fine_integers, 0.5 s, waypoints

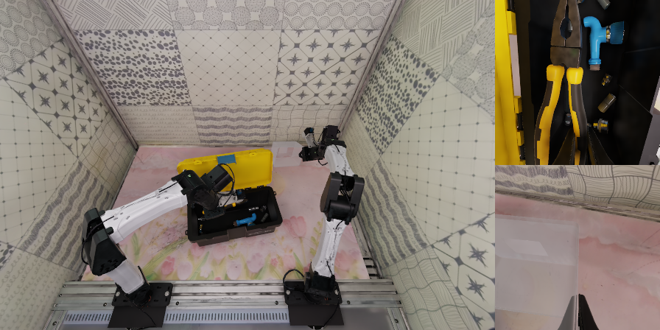R 557 -338 137, 55 39 -74, 34 -91 -23, 4. L 250 35 174, 22 -17 -96, -95 -26 -18, 13. Camera -120 -70 884, 63 -1 -77, -1 -100 0
55679,-33798,13678,-26271,-3540,-9118,355,25048,3464,17434,-24465,19130,-4413,1258

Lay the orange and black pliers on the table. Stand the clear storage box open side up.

53219,-29926,13131,-26284,3435,-5028,0,23812,12791,18069,-24322,19606,-4838,0
